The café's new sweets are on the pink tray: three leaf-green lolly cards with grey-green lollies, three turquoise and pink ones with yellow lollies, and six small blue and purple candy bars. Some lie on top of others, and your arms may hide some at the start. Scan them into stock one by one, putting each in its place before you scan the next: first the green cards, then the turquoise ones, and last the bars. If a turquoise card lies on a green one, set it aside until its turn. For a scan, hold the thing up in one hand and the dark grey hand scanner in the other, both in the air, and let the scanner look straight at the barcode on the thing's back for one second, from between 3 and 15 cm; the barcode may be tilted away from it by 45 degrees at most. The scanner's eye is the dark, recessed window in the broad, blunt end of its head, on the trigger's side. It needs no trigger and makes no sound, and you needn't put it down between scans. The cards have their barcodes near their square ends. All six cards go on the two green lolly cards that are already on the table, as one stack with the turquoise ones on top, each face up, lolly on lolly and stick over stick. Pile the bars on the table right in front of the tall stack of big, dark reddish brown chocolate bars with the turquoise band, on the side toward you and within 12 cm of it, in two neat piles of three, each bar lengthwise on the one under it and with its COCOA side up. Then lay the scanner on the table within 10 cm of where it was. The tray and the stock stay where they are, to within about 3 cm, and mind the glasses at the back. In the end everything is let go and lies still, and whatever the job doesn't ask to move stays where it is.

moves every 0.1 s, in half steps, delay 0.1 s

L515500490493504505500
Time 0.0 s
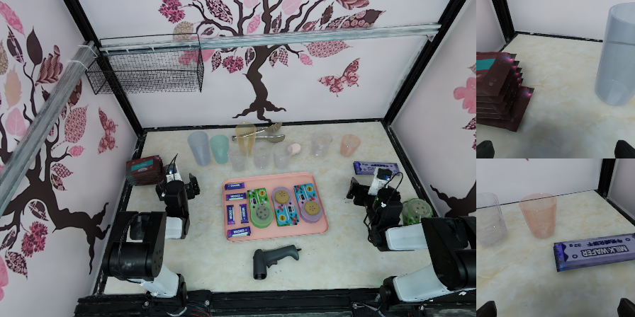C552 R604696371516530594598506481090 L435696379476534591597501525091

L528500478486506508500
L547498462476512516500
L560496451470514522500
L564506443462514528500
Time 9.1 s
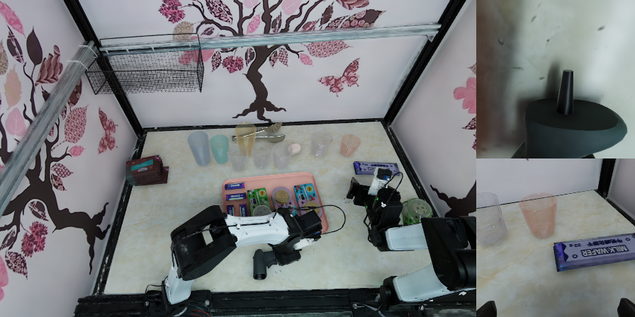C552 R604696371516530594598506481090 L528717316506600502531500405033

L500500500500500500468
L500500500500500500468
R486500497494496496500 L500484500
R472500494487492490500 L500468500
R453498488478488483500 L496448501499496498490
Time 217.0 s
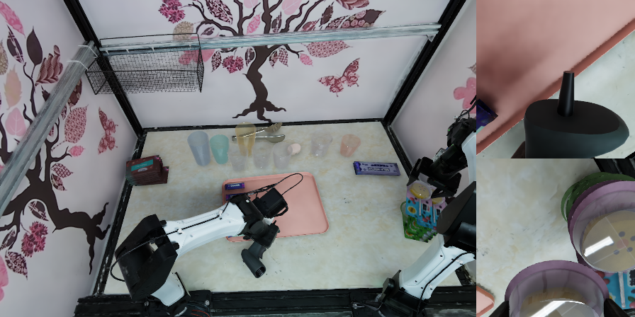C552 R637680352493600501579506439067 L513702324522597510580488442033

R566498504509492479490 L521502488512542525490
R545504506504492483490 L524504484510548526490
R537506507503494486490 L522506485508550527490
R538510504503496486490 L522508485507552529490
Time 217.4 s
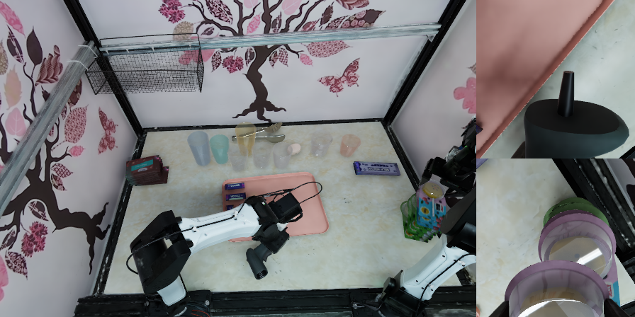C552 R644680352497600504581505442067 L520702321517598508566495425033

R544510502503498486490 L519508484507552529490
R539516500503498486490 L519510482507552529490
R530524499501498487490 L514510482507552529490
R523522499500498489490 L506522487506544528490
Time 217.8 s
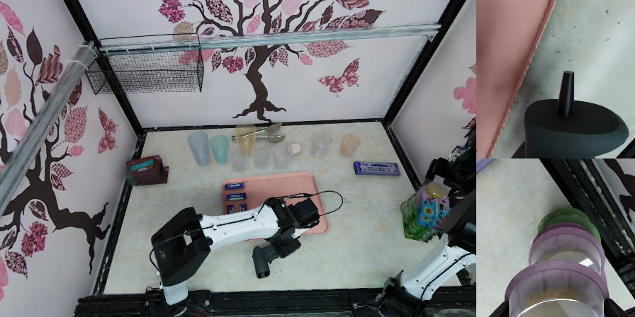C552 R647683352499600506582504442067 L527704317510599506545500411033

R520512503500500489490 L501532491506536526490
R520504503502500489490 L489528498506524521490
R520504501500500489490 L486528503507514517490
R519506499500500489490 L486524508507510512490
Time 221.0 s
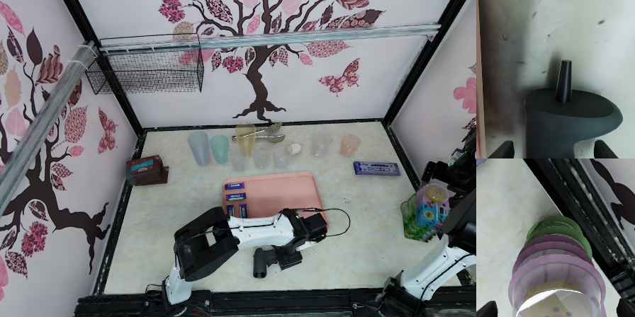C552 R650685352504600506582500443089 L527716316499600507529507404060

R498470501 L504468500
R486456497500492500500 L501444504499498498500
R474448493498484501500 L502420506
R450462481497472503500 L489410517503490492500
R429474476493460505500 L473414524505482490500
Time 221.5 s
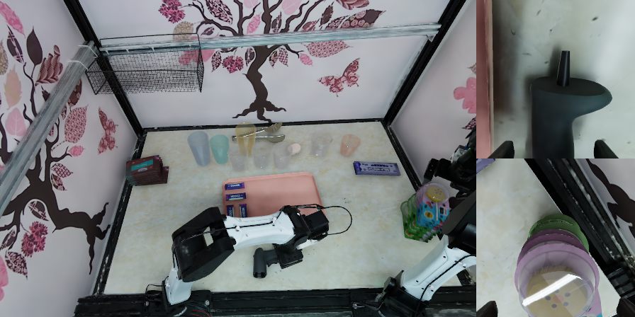C552 R648680351504600507584500446089 L528708316501600508529507404060

R416488473494452507500 L444434537505472490531
R413500470492448507500 L428452547505462490531
R434508474492458507500 L434474539502466495516
R436508478492458507500 L436482540503464492500
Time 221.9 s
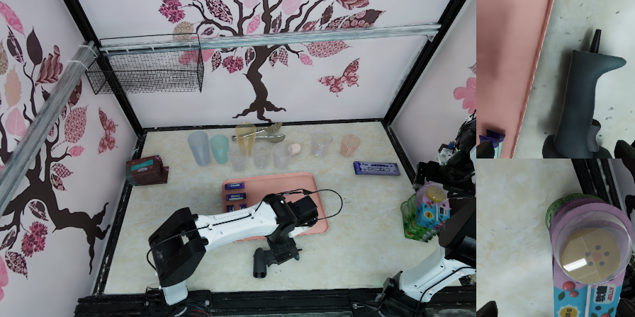C552 R636678347502600506594500465089 L518699321505599510542507409090

R432508479493456509500 L436484544505462490500
R437508482495462508500 L443486541505466490500
R432506479495460508500 L446484549505464485500
R429506478495458508500 L447488551506464483500
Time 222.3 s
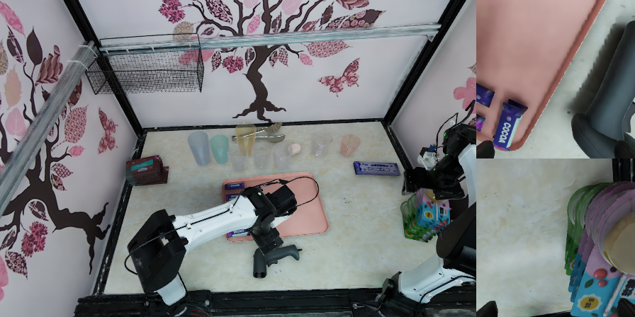C552 R628678345500600504598501483089 L508697327506599512555507417090

R436506480495462508500 L453494544504468483500
R431508478495458508470 L468494534505474485500
R423510474495454508470 L485494527505480485500
R411512470494446511484 L488498524503482486500
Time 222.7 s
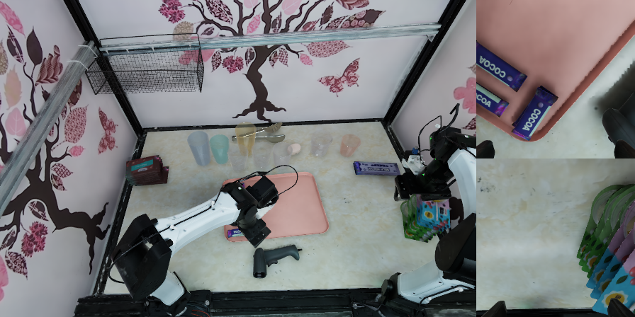C552 R618679342498600503600502502060 L500697331508599515566506425090

R407510470496444512500 L486498525503482486500
R409510469496444512500 L485498527503482486500
R408512467496444512500 L481496529503480486500
R407512470496444512500 L479496530503480486500
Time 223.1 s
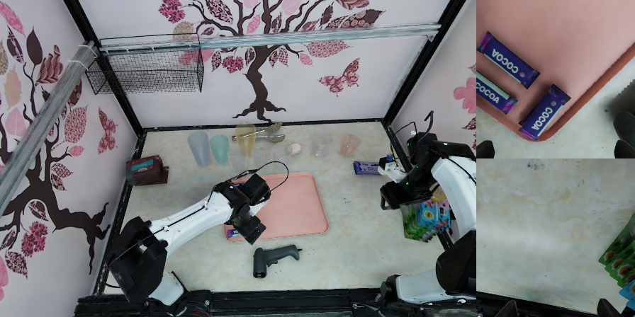C552 R604680338494600502595505530060 L495698334509598516572504430090

R407512472494446513500 L479498530503480486500
R407514472496446512500 L488498524504484488500
R409516471496446512500 L495496519504488488500
R409516469498448511500 L501494514504490488500
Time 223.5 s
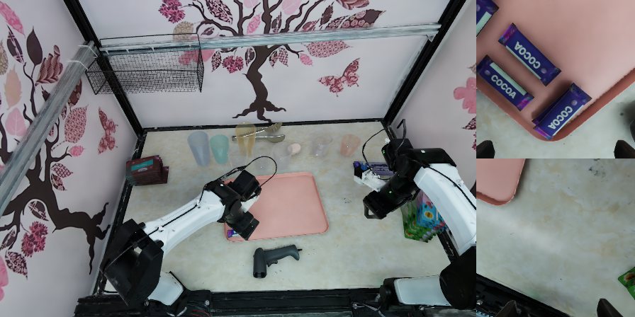C552 R590682333491600500583508556060 L491698336510598517576503435090

R410516473499448513500 L501494514505492490500
R408516474501448513500 L501494514503492490500
R410518473501448513500 L500496517503490490500
R408516474501448514500 L501496514503492490500
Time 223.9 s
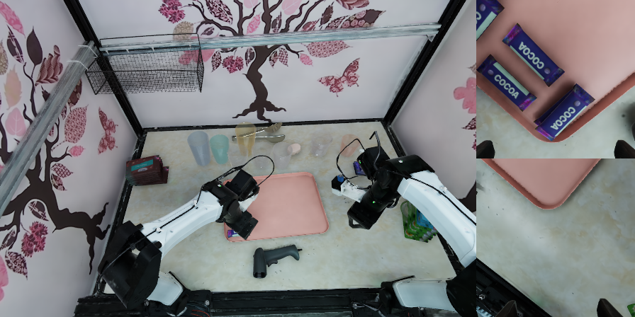C552 R576684329487599498564510576060 L490698337512598518577502437090

R408516474501448514500 L503496514503492492500
R409516475501448514500 L504494511503494492500
R408518474501448514500 L506494510503494492500
R408520474501448513500 L506494510503494492500
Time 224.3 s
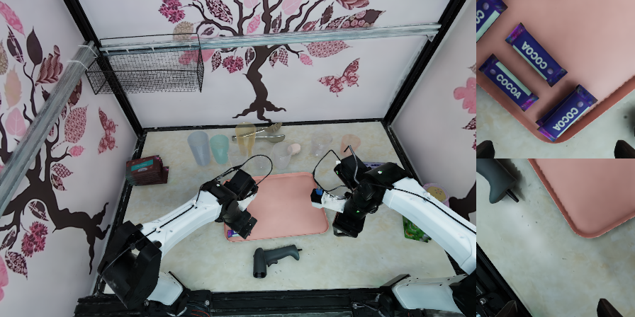C552 R563685325483598497541509591060 L490698337512598518578502437090

R406524474501448513500 L506494510502494493500
R406528474501448513500 L504494511502496493500
R406530474502448512500 L503496507
R406528474502448512500 L504496505
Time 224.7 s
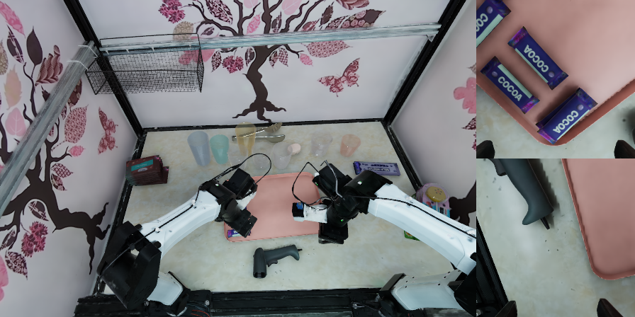C552 R550688320479598496515507599060 L490698339514597519579500439090

R409526475502450512500 L503498503
R431522484502464510500 L503498501
R439516487502468510500
R444512489502470510500
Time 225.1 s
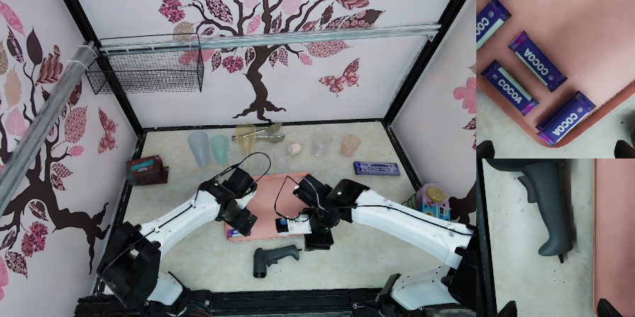C552 R539691317476597495495504600060 L491698339515597519579500439090

R445514485499470509500
R448512488498474507500
R458508493498480507500
R461504494498482507500
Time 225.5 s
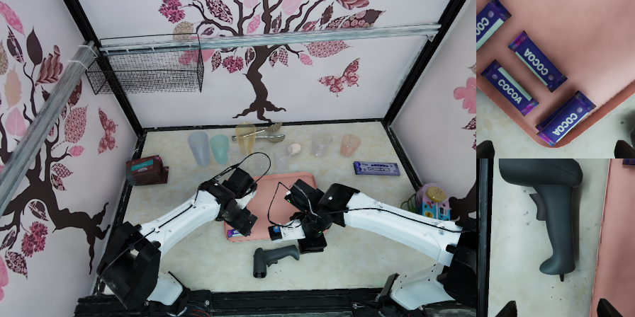C552 R534693315475597493483503599060 L491698339515597519579500439090

R464502495498484507500
R461502494498484507500
R461504494498484505500
R463504493498484505500
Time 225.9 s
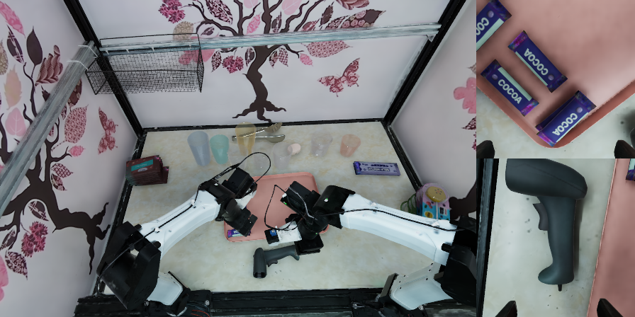C552 R532693315474596493478501598060 L491698339515597519579500439090

R466504494498486505500
R472502494498488505500
R477500496495490504500
R479500495495492504500
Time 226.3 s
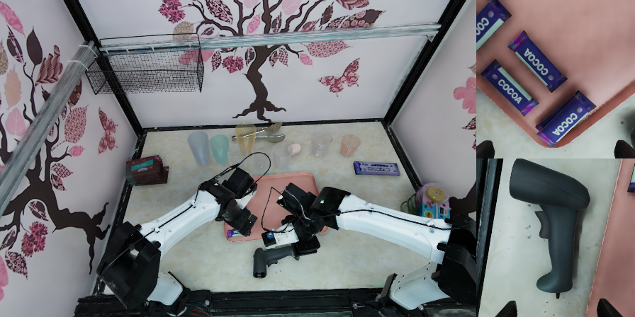C552 R530694314474596493474500597060 L491698339515597519579500439090

R480502497495494504500
R481502496494494502500
R486502497496496501500
R490500495
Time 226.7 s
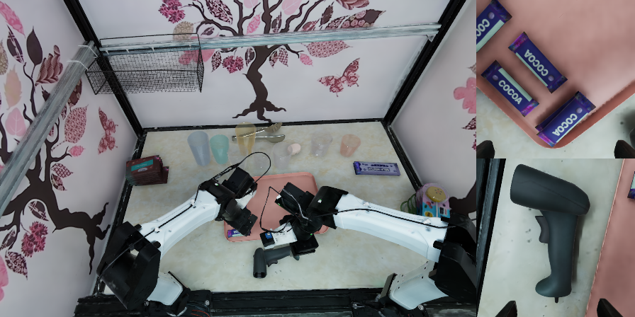C552 R528694314473596491472501596060 L491698339515597519579500439090

R496500495
hold
hold
hold
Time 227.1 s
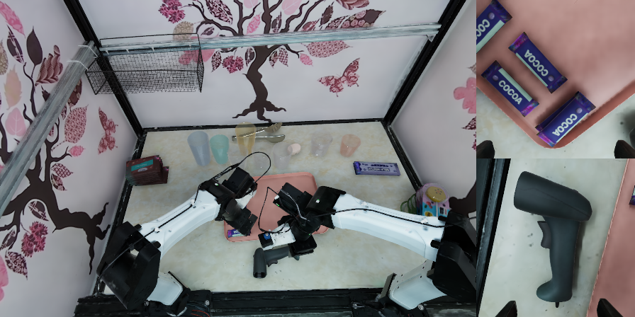C552 R527694314473596490472502596060 L491698339515597519579500439090

hold
R498524505
R494546507
R494572507
R500586504
R500576504
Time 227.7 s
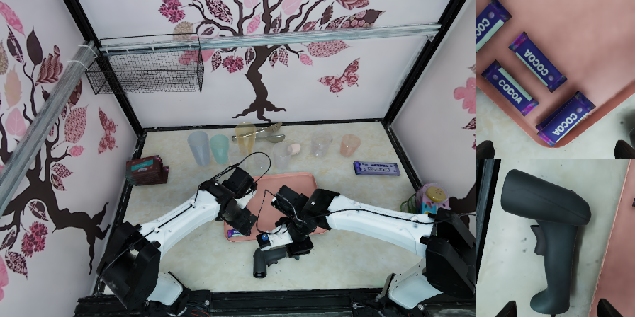C552 R526702314474596490472503596060 L491698339515597519579500439090

R496560506
R496548506
R500542504
R503540501
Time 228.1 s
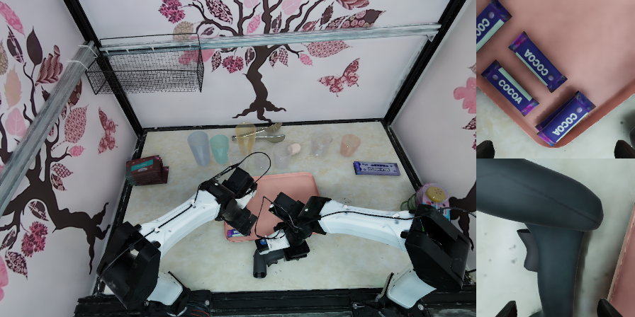C552 R525709315473596490472502596060 L491698339515597519579500439090

R504532500
R507530497
R509528496
R511530496
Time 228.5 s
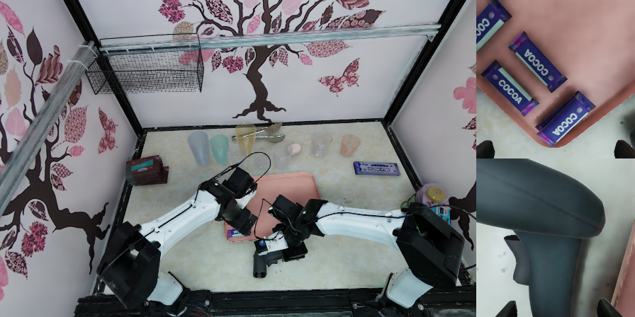C552 R524713316472595491472501596060 L491698339515597519579500439090

R511532496
R511530496
R513524495
R513516495
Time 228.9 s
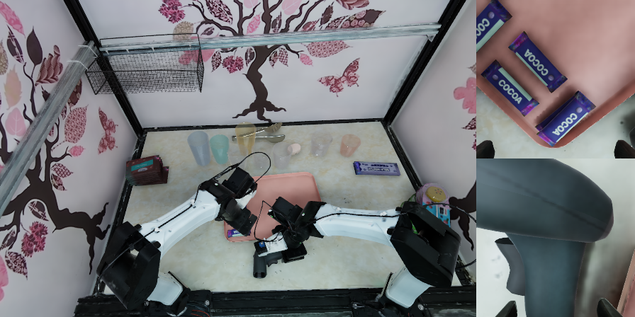C552 R524715316472595491472501596060 L491698339515597519579500439090

R513514495
R512512493
R514512492
R513510495
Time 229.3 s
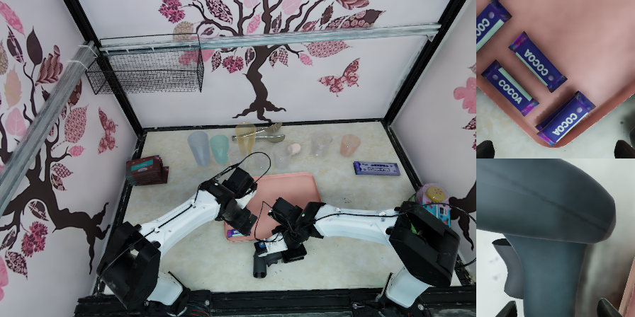C552 R525716316472596491472501596060 L491698339515597519579500439090

R507506497
hold
hold
hold
R500500500500502500460
